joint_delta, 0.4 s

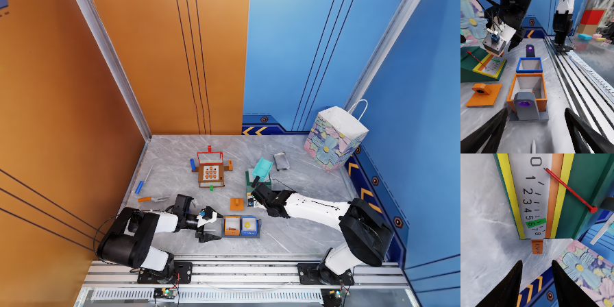R joints 47 92 51 -34 36 -45, 280 -149 73, 57 -25 -78, 81 3 58, 43. L joints -13 85 17 5 69 61, 161 106 64, -5 -94 -33, -100 5 1, 85. Camera -124 54 879, 64 1 -76, 1 -100 0

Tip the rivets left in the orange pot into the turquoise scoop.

R500500500500500500501 L420571470778432311501
